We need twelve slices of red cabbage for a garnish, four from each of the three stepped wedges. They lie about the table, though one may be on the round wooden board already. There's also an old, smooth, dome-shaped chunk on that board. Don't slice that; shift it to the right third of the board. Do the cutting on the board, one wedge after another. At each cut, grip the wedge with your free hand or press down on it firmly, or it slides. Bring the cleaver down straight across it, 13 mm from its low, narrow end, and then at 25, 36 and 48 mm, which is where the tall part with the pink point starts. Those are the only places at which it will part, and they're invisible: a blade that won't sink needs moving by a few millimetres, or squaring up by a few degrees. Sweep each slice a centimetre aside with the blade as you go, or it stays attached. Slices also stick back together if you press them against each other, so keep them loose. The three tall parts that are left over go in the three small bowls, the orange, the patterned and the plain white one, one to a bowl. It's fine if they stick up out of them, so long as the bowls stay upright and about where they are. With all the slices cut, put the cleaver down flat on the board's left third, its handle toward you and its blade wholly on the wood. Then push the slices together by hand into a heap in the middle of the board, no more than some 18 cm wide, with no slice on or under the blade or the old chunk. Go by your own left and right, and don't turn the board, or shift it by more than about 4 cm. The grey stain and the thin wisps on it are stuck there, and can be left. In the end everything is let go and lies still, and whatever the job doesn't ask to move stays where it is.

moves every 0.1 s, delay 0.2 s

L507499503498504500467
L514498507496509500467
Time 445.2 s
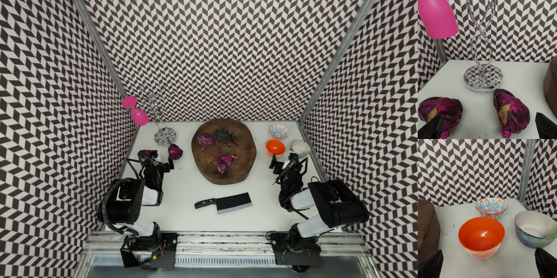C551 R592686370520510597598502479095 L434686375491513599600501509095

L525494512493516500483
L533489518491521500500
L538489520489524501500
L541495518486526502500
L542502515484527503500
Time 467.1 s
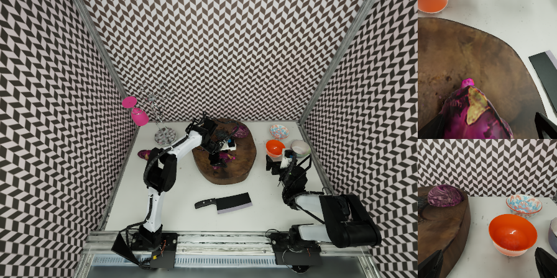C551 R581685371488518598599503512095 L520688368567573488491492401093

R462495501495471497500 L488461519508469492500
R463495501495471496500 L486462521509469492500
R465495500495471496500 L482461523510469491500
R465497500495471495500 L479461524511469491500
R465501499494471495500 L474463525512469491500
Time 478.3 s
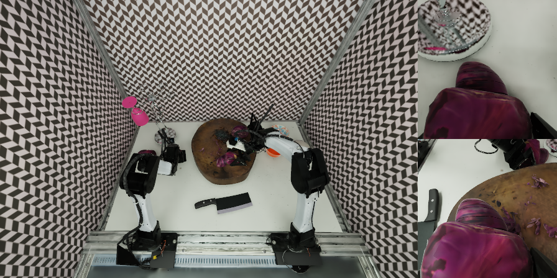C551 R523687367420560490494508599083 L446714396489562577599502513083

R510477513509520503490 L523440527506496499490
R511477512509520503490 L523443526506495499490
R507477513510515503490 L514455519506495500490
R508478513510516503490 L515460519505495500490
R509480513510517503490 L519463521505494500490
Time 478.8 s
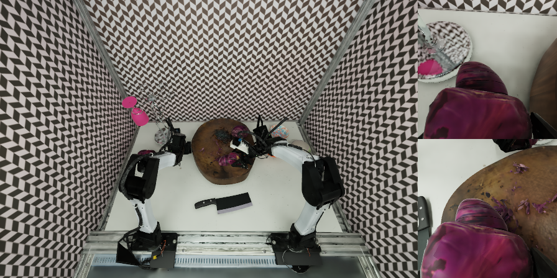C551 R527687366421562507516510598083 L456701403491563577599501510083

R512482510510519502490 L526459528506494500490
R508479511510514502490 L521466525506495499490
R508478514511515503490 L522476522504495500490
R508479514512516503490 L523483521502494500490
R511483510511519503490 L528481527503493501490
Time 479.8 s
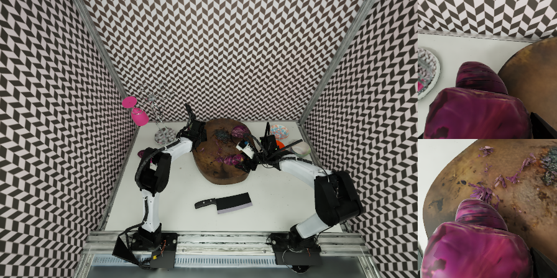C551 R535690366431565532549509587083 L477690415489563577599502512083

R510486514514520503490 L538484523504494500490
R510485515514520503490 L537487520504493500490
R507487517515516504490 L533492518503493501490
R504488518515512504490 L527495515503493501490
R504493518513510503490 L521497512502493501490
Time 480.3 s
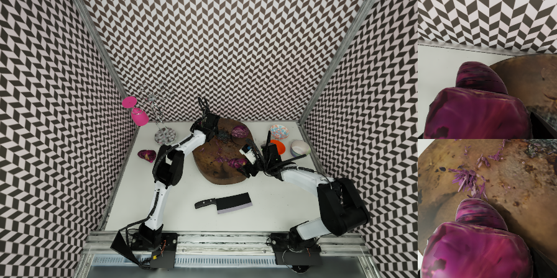C551 R539696364440567544564508576083 L494688425488562578599501514083

R504495516512508502490 L516496510503493501490
R504496514510507501490 L510492508503493501490
R503495512509506501490 L503494505504494501490
R504495510508506500490 L498496503504494501490
R504494509507506500490 L496497503504495501490
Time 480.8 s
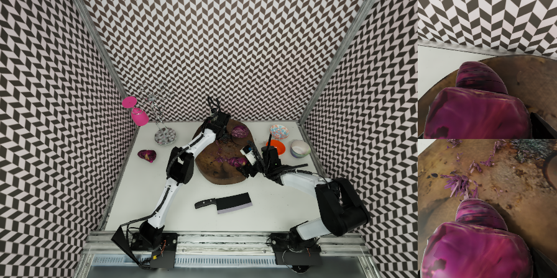C551 R539697365440562551568505573083 L504692429486563577599502516083

R504494509507505500490 L496500504504495501490
R504494509506505500490 L497503504504495501490
R504494509506505500490 L498505504504495501490
R503494508506505500490 L498506504505496501490
R503494506505504500490 L499503505505496500490
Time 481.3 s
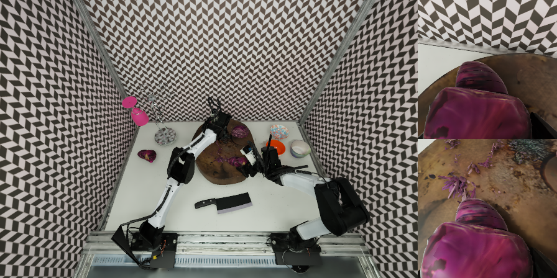C551 R539697366441561552569504573083 L504693428485563576598502518083

R502494505504502501490 L499497505506496500490
R501494503503501501490 L499496504504497500490
R500494502 L499496503504497500490
R498494501 L499496503503497500490
R499494501 L499496503503497500490
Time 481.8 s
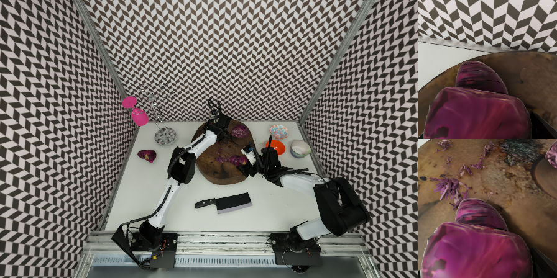C551 R540697368444560557572501570083 L504695429484562577598502519083

R498494501 L499496503503497500490
R498495501 L499496503503498500490
R498495500 L500496503503498500490
R498495500 L500496502
R498495500 L501496502
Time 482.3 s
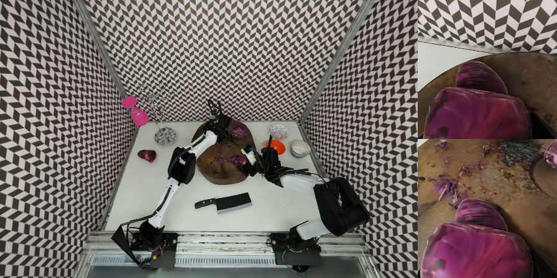C551 R540697368444560557572501569083 L504696429482561577598502520083

R498496500 L501495501
R499498500 L501495501
R499498500 L501496501
R498498500 L501496501
R498498500 L501496501
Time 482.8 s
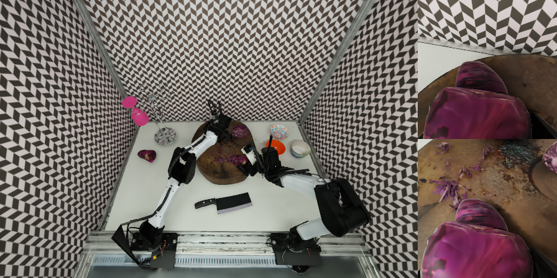C551 R540696368444559558572501569083 L504695429481560578598502522083

R498499500 L501497500
L501497500
L500498500
hold
L500498500
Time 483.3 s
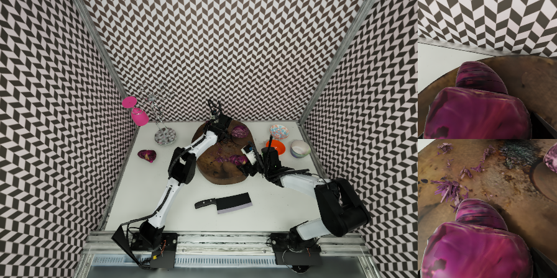C551 R540696368443559557572501570083 L504695429482560578598502522083

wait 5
L500498500500500500514
L500498500500500500512
L500499500500500500509
L500503498
L499507497497501501500
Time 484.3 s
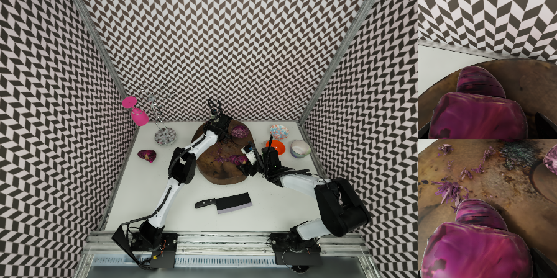C551 R540696368443559558572501570083 L504693430482558579598501522093

L499507497497501501500
L499507497497501501500
L499507497497501501500
L500499493497501501500
L501491489
L503478482
L505464477
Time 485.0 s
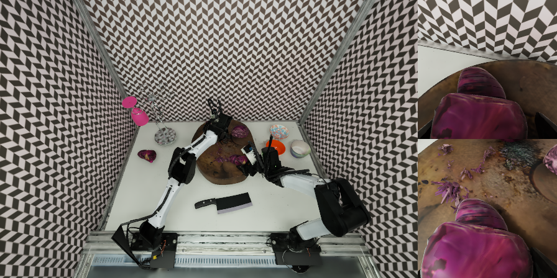C551 R540696368443559558572501570083 L504694430481559579598502522093

L496457471501498498500
L484456468502495497500
L478467473502493498500
L470479476503491497500
L464490477502489497500
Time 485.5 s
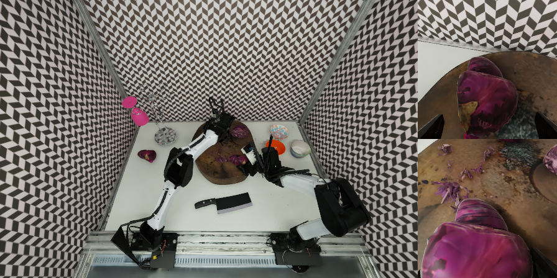C551 R540696368443559558572501570083 L504684420482561577598502521093

L459497475501488497500
L456493481503486496500
L454491484505486495500
L453491485505486494500
L453495486503486494500
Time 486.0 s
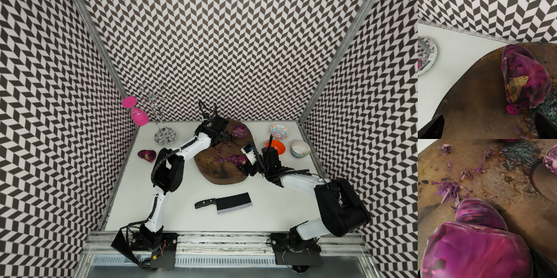C551 R540696368443559558572501570083 L492684409474563573595502531093

L454498487502486494500
L455501487501486495500
L454505486500486495500
L454507487499487495500
L455508487499487495500
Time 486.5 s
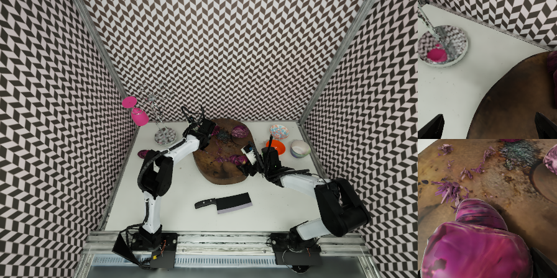C551 R540696368443559558572501570083 L474685403466565568589498546093

L455509487498488494500
L457510487498488494500
L458511487497489493500
L458511487496489493500
L458512486495490493500
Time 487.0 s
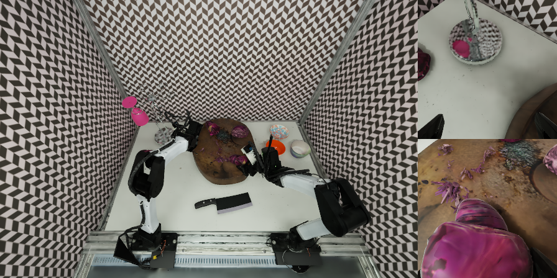C551 R540696368443559558572501570083 L456689399458569559580497561093

L459512485495490494500
L458512483493490495500
L458511483491491495500
L458510483490491495500
L458509483491492496500
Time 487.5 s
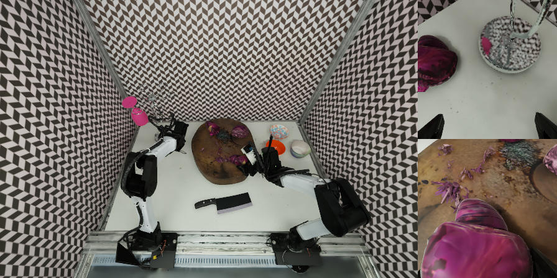C551 R540696368443559558572501570083 L439694396454574548570496572093

L462507485492493496500
L469506488494495496500
L475505490494496497500
L484503493495499498500
L487502494496499498500
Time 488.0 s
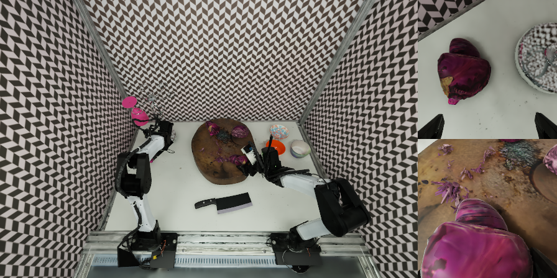C551 R540696368443559558572501570083 L422697391452580536560500580093

L488502496497499498500
L488502496498499498500
L488502497
L490502497498499498500
L490502497
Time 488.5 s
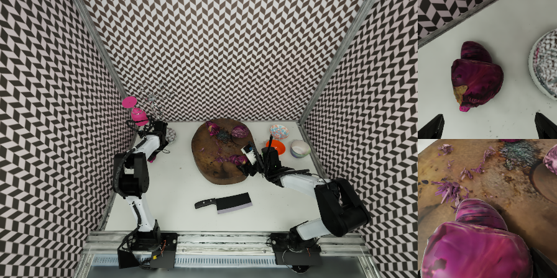C551 R540696368443559558572501570083 L417697390452582532557501582093

L490502497
L491502498498500499500
L494502498
L497502499
L498501499
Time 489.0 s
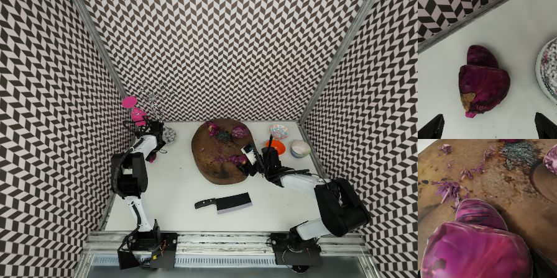C551 R540696368443559558572501570083 L413698389452582531555501583093

L498502499
L498501499
L498501499
L498501499
hold
hold
